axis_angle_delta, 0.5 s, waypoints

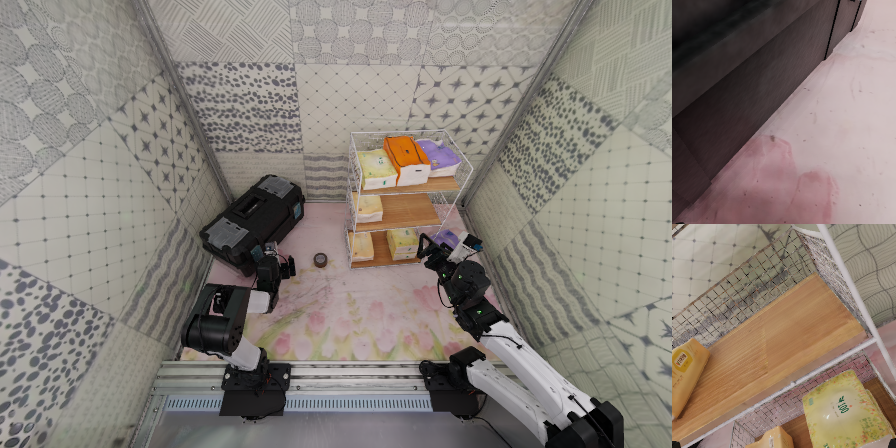R 316 -232 274, 99 8 -9, 2 -84 -55, 92. L 378 289 62, 88 7 -47, 9 -100 3, 93. Camera -119 76 892, 63 -1 -77, 0 -100 1

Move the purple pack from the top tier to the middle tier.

right position: 3.0 -1.0 16.7; rotation: 1.00 0.07 -0.06 33.6; gripper: 9.3
left rotation: 0.05 -0.97 0.24 0.1
